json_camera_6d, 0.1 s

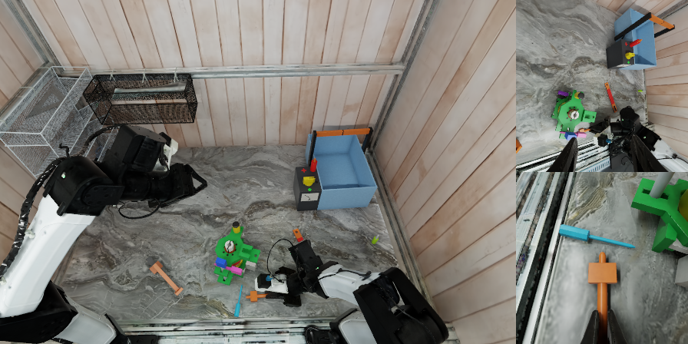R 34 368 845, -70 50 51, -8 -77 64, 9. L -145 35 637, 49 9 87, 83 -33 -44, 49. Camera 903, -3 -63 -78
{"right": {"position": [0.034, 0.368, 0.845], "rotation": [-0.713, -0.403, -0.573, -0.079, -0.766, 0.637], "gripper": 0.009}, "left": {"position": [-0.145, 0.035, 0.637], "rotation": [-0.249, -0.939, 0.237, 0.834, -0.332, -0.440], "gripper": 0.049}}

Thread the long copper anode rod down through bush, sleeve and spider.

{"right": {"position": [0.034, 0.368, 0.845], "rotation": [-0.714, -0.403, -0.573, -0.079, -0.766, 0.637], "gripper": 0.000}, "left": {"position": [-0.119, 0.028, 0.597], "rotation": [-0.545, -0.727, 0.417, 0.627, -0.684, -0.373], "gripper": 0.050}}
